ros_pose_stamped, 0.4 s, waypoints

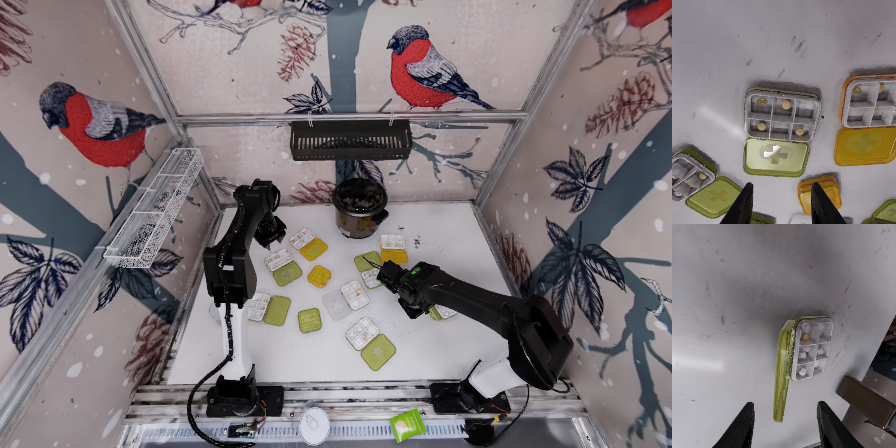R 236 -210 97, 28 -42 -86, 39 -77 50, 42. L 446 269 121, 4 -1 -100, 65 -76 3, 36. Camera -118 50 887, 65 0 -76, -1 -100 -1
right_pose: {position: {x: 0.2362, y: -0.2098, z: 0.0969}, orientation: {x: 0.937, y: 0.230, z: 0.088, w: 0.247}}
right_gripper: {position: 0.0419}
left_pose: {position: {x: 0.4457, y: 0.2691, z: 0.1206}, orientation: {x: 0.938, y: 0.345, z: 0.016, w: 0.012}}
left_gripper: {position: 0.0364}

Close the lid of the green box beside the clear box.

right_pose: {position: {x: 0.2399, y: -0.2255, z: 0.0689}, orientation: {x: 0.936, y: 0.224, z: 0.031, w: 0.270}}
left_pose: {position: {x: 0.4457, y: 0.2691, z: 0.1204}, orientation: {x: 0.938, y: 0.345, z: 0.016, w: 0.012}}
left_gripper: {position: 0.0356}
